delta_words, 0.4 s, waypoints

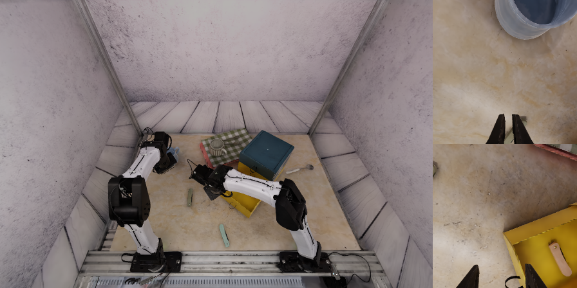R 3 788 408, 3 93 37, 83 -23 51, 47. L -245 775 517, 0 97 25, 80 -15 58, 6. Camera 903, 0 75 66, 100 0 0

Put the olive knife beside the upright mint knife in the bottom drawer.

R left 135 down 50 near 16 tipaway 2 cw 31 tipleft 20 open 1 L right 0 tipaway 0 open 1
